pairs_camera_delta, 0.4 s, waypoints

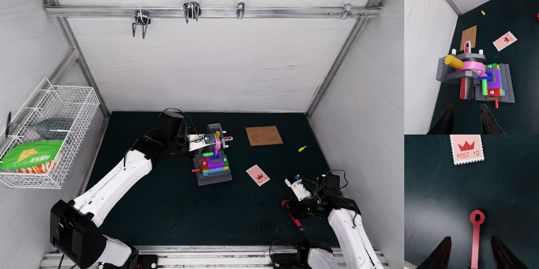R 349 271 822, -23 26 94, 91 -29 30, 52. L -8 31 767, 61 -1 80, 15 98 -10, 37. Camera 877, 1 -64 -77

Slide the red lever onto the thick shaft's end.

R: position x=+6 y=+7 z=+17 rotation rx=+1.1 ry=+4.1 rz=+1.4 grip=+1 | L: position x=+0 y=-1 z=+0 rotation rx=+0.5 ry=+0.1 rz=-0.1 grip=+1
